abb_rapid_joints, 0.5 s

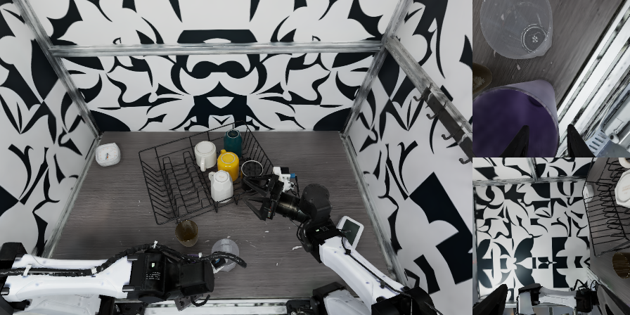R joints 17 60 26 34 -47 90, 263 -94 270, 43 90 0, -2 0 -100, 95. L joints -85 74 54 -55 -13 -21, 64 54 123, 24 -21 -95, -87 -48 -12, 37. Camera -121 -56 889, 63 -1 -78, -1 -100 0
T_ROB_R: MoveAbsJ [17.3,60.5,26.0,33.7,-47.4,90.4], vmax, fine, tool0;
T_ROB_R: g_MoveTo 95.1;
T_ROB_L: MoveAbsJ [-84.9,74.2,54.3,-55.2,-13.1,-20.9], vmax, fine, tool0;
T_ROB_L: g_MoveTo 37.1;

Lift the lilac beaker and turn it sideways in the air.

T_ROB_R: g_MoveTo 96.0;
T_ROB_L: MoveAbsJ [-84.8,74.7,52.5,-50.3,-12.5,-21.0], vmax, fine, tool0;
T_ROB_L: g_MoveTo 37.5;
